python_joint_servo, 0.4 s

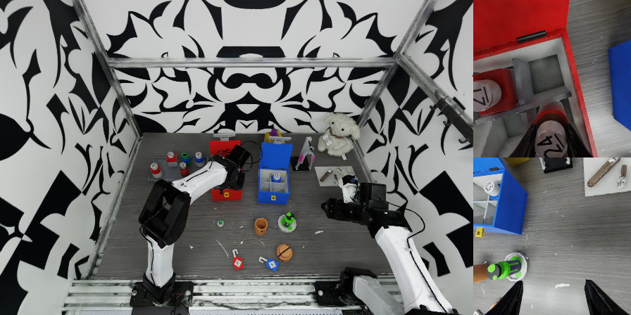R joints -8 53 41 -44 -18 2, 251 -284 141, 56 23 -79, 3 -97 -26, 62. L joints -33 112 86 -43 -9 -21, 386 76 85, 36 -7 -93, -21 -98 0, 27. Camera -128 72 892, 63 -1 -78, -1 -100 1
right.servo_j([-0.133, 0.924, 0.714, -0.775, -0.307, 0.036])
right.gripper.move(0.062)
left.servo_j([-0.582, 1.946, 1.502, -0.742, -0.152, -0.364])
left.gripper.move(0.027)

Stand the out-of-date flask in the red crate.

left.servo_j([-0.582, 1.953, 1.502, -0.738, -0.153, -0.364])
left.gripper.move(0.023)
